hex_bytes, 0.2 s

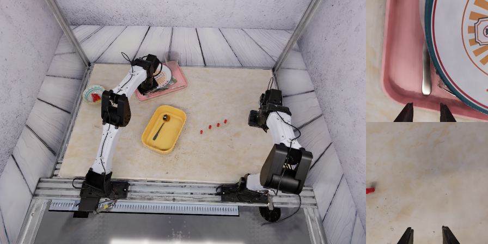R 345 833 463, 7 93 37, 98 2 -21, 29. L -189 903 686, -14 97 19, 84 1 54, 26. Camera 951, 1 87 48, 100 -1 0

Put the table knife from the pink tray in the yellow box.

8098047F18058177FAA71800800800800800800AF7
